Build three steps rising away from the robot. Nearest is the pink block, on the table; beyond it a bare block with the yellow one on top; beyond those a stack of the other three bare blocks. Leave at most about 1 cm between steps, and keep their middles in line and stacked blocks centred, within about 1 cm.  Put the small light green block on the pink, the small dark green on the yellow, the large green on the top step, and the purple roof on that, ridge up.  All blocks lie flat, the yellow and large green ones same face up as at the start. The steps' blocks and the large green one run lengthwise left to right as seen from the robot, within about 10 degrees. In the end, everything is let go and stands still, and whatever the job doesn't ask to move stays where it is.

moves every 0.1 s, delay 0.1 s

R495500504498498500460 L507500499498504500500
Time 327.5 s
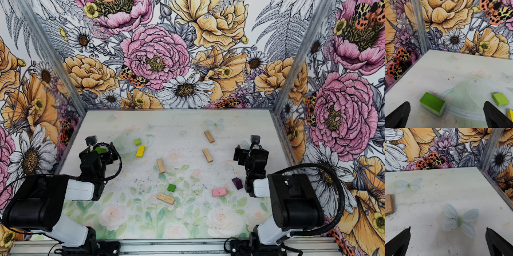C550 R568698388515534593599498485094 L400692385473522594596502527094

R491500507497497500460 L514500499495508499500
R485499513495495500471 L524500498492514499500
R481495518495494501492 L531496498490519499500
R477495521493492501500 L538496498489523500500
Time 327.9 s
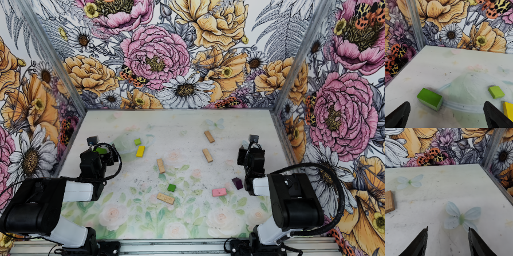C550 R566699389513537592599497487050 L402694384479527594598502521094

R475500520491491501500 L542497500487525500500
R473505520489490501500 L544498500486526501500
R472508519487490500500 L544499499486526502500
R472508518487490500500 L544499496486526502500
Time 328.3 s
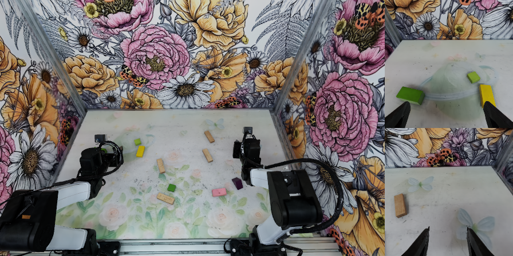C550 R560696396506543590600498495048 L413694384500539592600503499094

R472507518488490500500 L543500495486526503500
R472508517488490499500 L543499494487526504500
R472509517487489499500 L543498494488526504500
R472508517487489498500 L542499494488526505500
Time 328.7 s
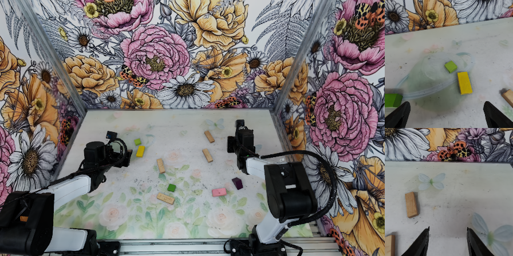C550 R552697402498552585600498504048 L424695383519552583597503476094

R472508517488489498500 L541502493487526506500
R472509516488489498500 L541507493487526507500
R472511515487489498500 L540509491487526507500
R472512515487489498500 L539510490487526508500
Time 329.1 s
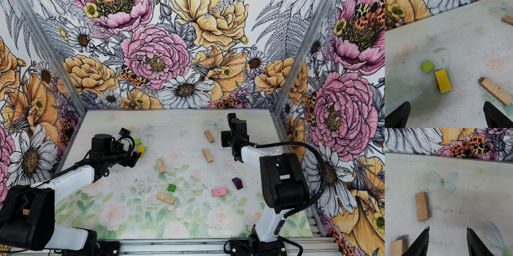C550 R544698408491560579599498513048 L436696382534563570588505453094

R472512514488489498500 L538509490488526508500
R472513513488489497500 L537509491489526509500
R473515512487489497500 L536511490489525509500
R474517513487489497500 L535514489489525510500
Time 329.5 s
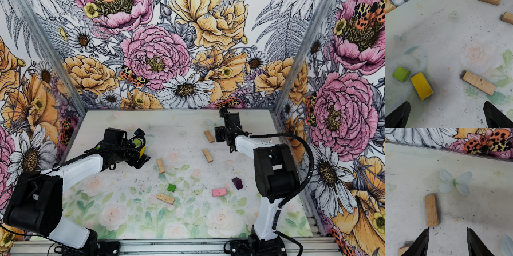C550 R537700414485568572598498522048 L447699381543573553574505433094

R474518512487489497500 L533515488489525510500
R476520509488489497500 L529516489491524510500
R479520505489490497500 L524515490492522509500
R482519502490491497500 L519513490493519508500
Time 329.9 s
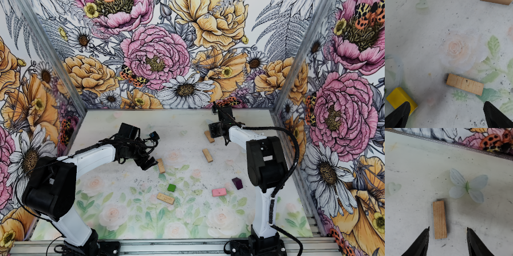C550 R531704420482575564595498530048 L457705380544582536557506418094

R487514500492493498500 L513507491495513505500
R489512500494494498500 L510506492496511504500
R490511500495494499500 L508505494496510503500
R490511501495494499500 L508506496497509503500
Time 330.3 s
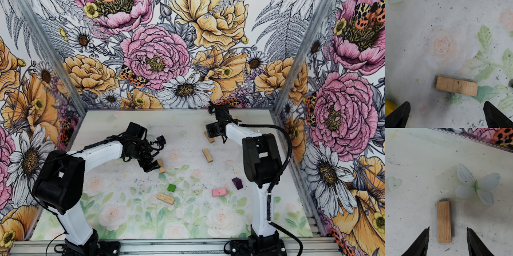C550 R528707421480579558594498534048 L460709378543586527546505411094

R490511501495494499500 L508506497497509503500
R490511501495495499500 L508506495497509503500
R490510501496495499500 L509505497497509503500
R489510500496495499500 L508504497497508503500
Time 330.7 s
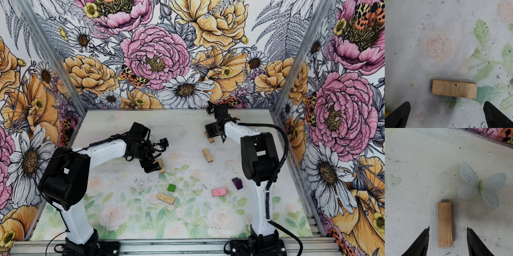C550 R527710422480581555593498537048 L462711378542588523539505408094

R491508499496495500500 L506502497497506502500
R492506499497496500500 L504500496498504501500
R493504499498497500500 L502499497498502501500
R494504499498497500500 L502498497
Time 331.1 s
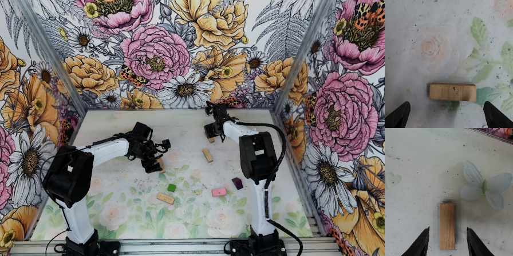C550 R526711422479582554592498538048 L463713378541589520535505406094

R494504499498497500500 L502498497
R494504499498497500500 L502498497
R494503499 L502499498
R496503499
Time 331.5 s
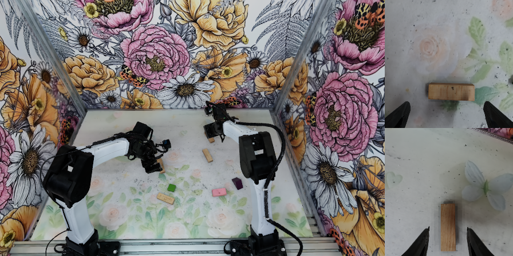C550 R525712422479582553592499540048 L463712378541589519534505406094

R498501499
hold
hold
hold
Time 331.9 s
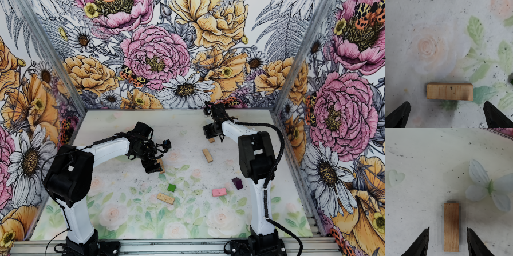C550 R525712421478583551591499541048 L463712377540590518534504406094

hold
L503507500499500500500
L504513500498500500500
L505516500
L504515501498500500500
L502511502
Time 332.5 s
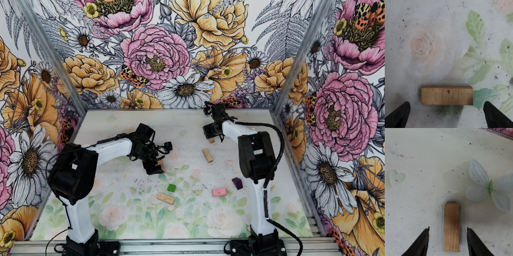C550 R525712422478583551591499541048 L464716376539591515533501405094

L501510503499499500500
L501509503
L501507502
L501506502500499500500
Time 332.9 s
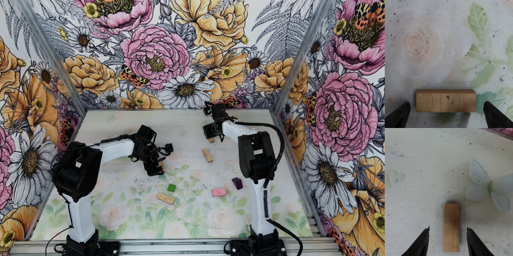C550 R525712422478583551591499541048 L464720377539591513532500405094

L501507502
L500508501
L500506501
L500503501
